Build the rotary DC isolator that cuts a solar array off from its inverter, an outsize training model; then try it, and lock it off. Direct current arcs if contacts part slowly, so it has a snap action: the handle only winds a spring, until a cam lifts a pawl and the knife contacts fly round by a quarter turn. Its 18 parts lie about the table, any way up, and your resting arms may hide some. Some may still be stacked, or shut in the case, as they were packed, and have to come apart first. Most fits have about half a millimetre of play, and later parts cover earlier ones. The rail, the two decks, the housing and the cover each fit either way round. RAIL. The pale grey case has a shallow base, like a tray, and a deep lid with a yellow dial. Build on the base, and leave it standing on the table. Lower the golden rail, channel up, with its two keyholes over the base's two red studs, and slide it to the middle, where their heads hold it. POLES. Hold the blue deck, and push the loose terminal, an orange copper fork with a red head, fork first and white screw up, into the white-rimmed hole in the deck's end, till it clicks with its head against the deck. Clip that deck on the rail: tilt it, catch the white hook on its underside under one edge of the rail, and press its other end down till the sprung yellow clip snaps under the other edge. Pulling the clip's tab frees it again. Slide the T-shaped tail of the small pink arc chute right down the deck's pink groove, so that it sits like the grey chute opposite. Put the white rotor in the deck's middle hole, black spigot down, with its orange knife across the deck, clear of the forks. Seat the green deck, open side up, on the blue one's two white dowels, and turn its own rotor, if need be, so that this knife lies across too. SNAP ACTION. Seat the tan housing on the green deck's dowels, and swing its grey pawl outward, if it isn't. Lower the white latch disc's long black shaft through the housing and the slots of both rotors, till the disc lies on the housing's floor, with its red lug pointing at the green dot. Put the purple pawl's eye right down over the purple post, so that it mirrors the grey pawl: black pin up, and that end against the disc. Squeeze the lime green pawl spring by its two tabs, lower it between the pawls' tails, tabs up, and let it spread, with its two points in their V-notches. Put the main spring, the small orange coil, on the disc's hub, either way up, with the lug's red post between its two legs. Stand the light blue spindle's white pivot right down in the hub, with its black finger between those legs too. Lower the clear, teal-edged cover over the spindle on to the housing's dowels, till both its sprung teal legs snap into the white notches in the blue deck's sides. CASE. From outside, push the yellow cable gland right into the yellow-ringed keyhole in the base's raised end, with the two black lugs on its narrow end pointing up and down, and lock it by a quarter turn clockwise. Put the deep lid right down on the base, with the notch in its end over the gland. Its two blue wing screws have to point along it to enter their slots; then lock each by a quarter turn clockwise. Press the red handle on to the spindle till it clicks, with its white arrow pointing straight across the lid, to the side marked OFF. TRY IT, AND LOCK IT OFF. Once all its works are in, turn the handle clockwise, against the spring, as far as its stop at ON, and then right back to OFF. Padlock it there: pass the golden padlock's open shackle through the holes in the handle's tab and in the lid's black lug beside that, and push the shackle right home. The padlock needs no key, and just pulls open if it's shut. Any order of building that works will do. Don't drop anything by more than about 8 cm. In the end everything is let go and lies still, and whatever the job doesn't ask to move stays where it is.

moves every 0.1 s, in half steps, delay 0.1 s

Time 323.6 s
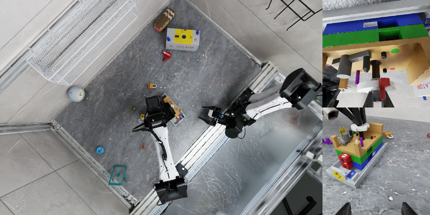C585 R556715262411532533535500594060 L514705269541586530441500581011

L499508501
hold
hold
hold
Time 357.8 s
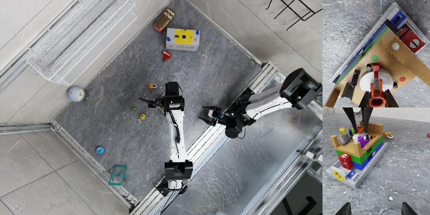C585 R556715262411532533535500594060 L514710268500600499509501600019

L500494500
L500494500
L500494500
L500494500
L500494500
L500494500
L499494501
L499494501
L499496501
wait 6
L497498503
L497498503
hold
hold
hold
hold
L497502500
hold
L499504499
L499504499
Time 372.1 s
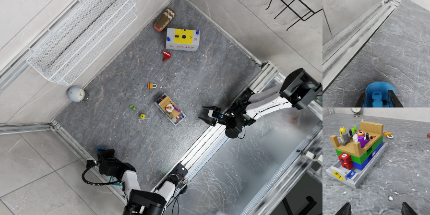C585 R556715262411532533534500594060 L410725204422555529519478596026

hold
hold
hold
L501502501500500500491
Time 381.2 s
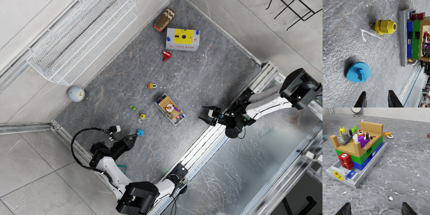C585 R556715262411532533534500594060 L465713230555568548556427540027

L489478491392396470500
L489480491393392474500
L486484491397390482500
L485486493401388486500
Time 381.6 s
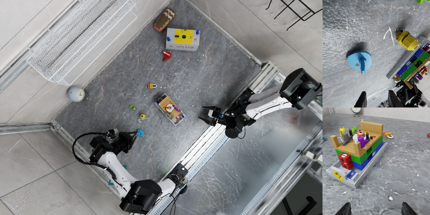C585 R556715262411532533534500594060 L466712231551579534514453587027

L482490492408390493500
L480494491414390499500
L482498490418388503500
L483500491422386508500
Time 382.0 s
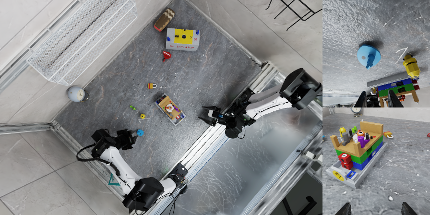C585 R556715262411532533534500594060 L466713232545587521466494594027

L482498495433394514500
L479494498444404517500
L477490499457424519500
L477488497468440519500
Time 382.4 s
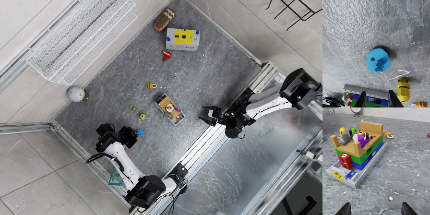C585 R556715262411532533534500594060 L467715233539592511429522567027

L477484497480460519500
L477482497488476517500
L477482497494486517500
L479480495495490515500
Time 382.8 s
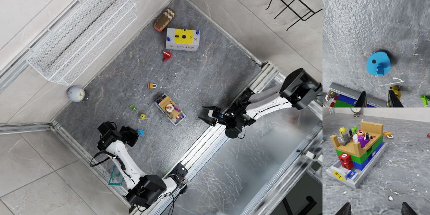C585 R556715262411532533534500594060 L467715233536593507418527551027

L480480497498494516500
L480480497498494516500
L482480498500496514500
L486484500500498511500
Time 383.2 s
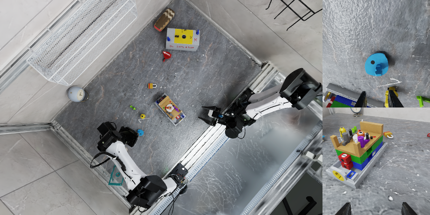C585 R556715262411532533534500594060 L466714232532594507416525548027

L492492500
hold
hold
hold
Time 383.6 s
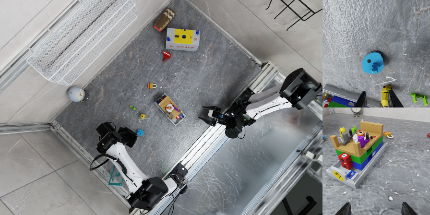C585 R556715262411532533534500594060 L464713232528596507415522547027

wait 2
L506518500500496500500
L510536502499492501500
L516546499497490500500
L514546498496490498500
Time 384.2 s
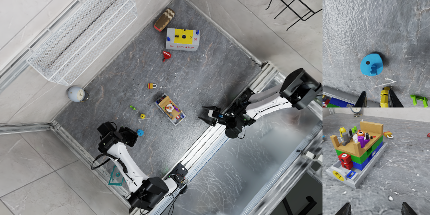C585 R556715262411532533534500594060 L465715232528596507414521546027

L508538500497492500500
L506534500
L507532499
L509530497
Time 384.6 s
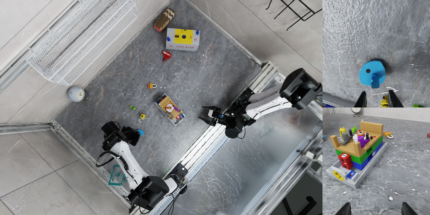C585 R556715262411532533534500594060 L466720233527596507412521543027

L509528497
L510528496
L513530493
L512528492
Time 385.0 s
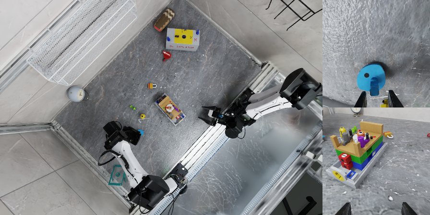C585 R556715262411532533534500594060 L467722233526596508412520543027

L512524492
L507518493
L507514493
L507514493496500496500
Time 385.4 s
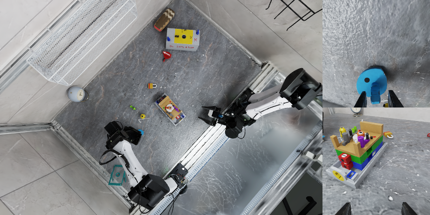C585 R556715262411532533534500594060 L467724233526596508412520543027

L509514492496500496500
L509512492496500496500
L509512492496500496500
L506510494
L504508496
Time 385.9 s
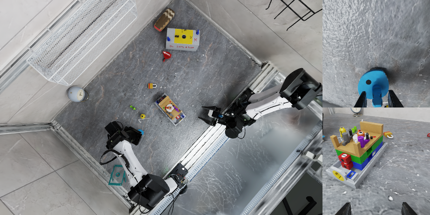C585 R556715262411532533534500594060 L468725232527596508412521543027

L503508497
L503506497
L501506499
L501506499
L501504499
hold
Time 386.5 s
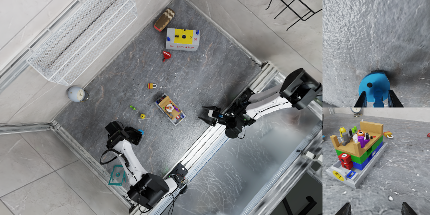C585 R556715262411532533534500594060 L468726232527596507412522542027

hold
L500500500500500500491
L500500500500500500491
L500500500500500500485
L500500500500500500487
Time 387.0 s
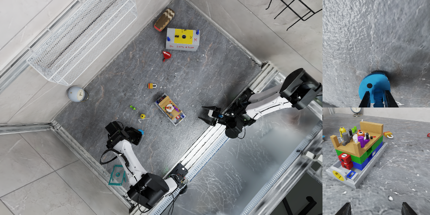C585 R556715262411532533534500594060 L468726232528596507412522542015

L500500500500500500490
L500500500500500500491
L500500500501500499495
L500500500500500500495
L500500500500500500495
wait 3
L503478497499502499491
L504458493499504499491
L513442499498520504491
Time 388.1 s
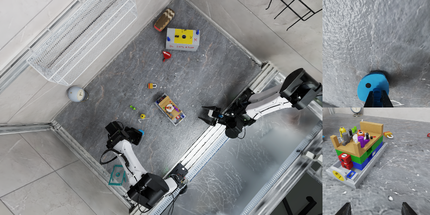C585 R556715262411532533534500594060 L469725232528596506412523542010

L517430509501534510491
L535414525507560519491
L549400534511580526491
L558382550516602534491
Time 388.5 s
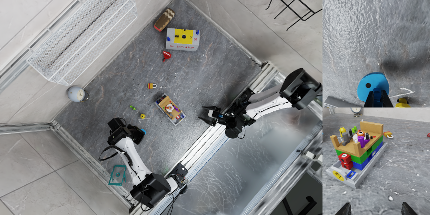C585 R556715262411532533534500594060 L473719234526596500421522557010

L563372561522618540491
L567378574523630544491
L570388580524636546491
L573412580523638547491
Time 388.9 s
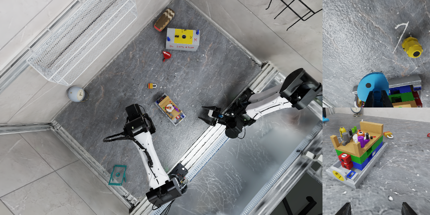C585 R556715262411532533534500594060 L487704247510600500465504594010

L573428583524638549491
L567450577521628546491
L563458578523620544491
L549464578524602540491
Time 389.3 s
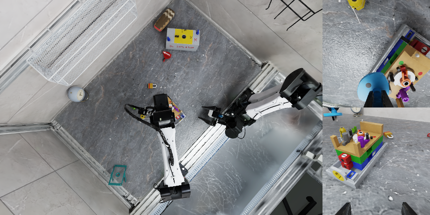C585 R556715262411532533534500594060 L504699257495600505533497594010

L539468579523586536491
L524476569522564529491
L515486563522548523491
L500500547517530517491
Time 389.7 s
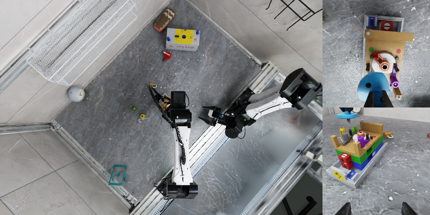C585 R556715262411532533534500594060 L513698264487598514569499572010

L494512531512520513491
L489510524510510510491
L489500524511506509491
L491488528513504507491
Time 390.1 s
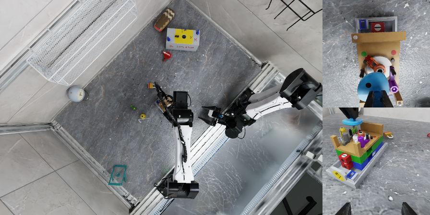C585 R556715262411532533534500594060 L514701265486598515576501565010

L491486525513504507491
L491486522513504507491
L491486522513504507491
L491488520511502506491
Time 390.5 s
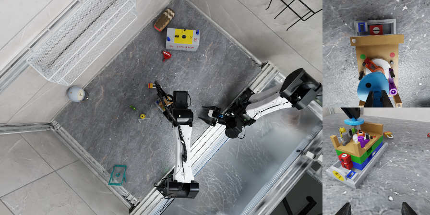C585 R556715262411532533534500594060 L514701266485597517576500565010

L494488514507502504491
L497490508
L500492503
L500492503
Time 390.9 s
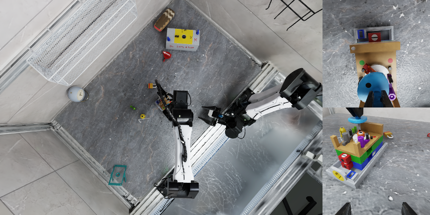C585 R556715262411532533534500594060 L513701268483596520577500564010

L501492501
L501494501
L501494501
L501494501
L501494501
L501494501
L501494501
L501494501
L501494501
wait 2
